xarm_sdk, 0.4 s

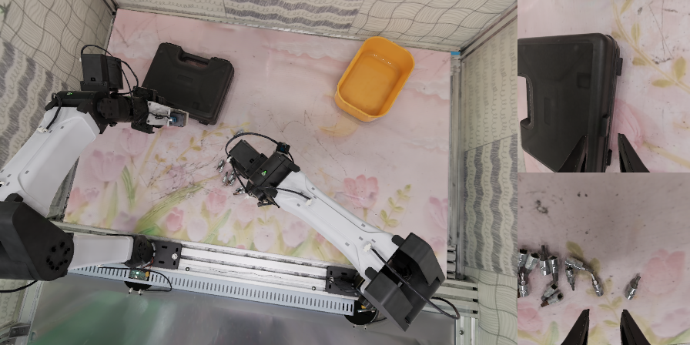R 210 -11 60, 0 0 -100, -21 -98 0, 27. L 380 283 103, 40 -34 -85, -89 7 -44, 30. Camera 140 3 738, 17 2 -99, 14 -99 0
right.set_servo_cartesian([209.6, -11.0, 60.2, -179.9, 0.0, -12.4])
right.set_gripper_position(259)
left.set_servo_cartesian([379.8, 282.5, 103.1, -152.6, -16.3, -102.6])
left.set_gripper_position(284)

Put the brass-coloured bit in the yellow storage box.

right.set_servo_cartesian([210.1, -5.7, 59.5, -180.4, 0.3, -7.7])
right.set_gripper_position(254)
left.set_servo_cartesian([370.1, 285.7, 106.7, -154.3, -15.2, -102.1])
left.set_gripper_position(287)
